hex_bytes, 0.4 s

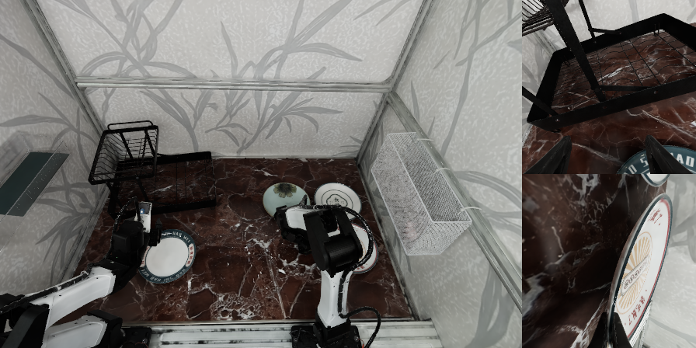R 258 865 420, 78 62 3, 62 -78 0, 5. L -360 778 464, -14 39 91, 97 25 4, 68. Camera 902, 2 75 66, 100 -3 0

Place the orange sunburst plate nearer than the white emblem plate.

7F77E37E882B80280BBDA71CA6049E8225BDDAE7AB
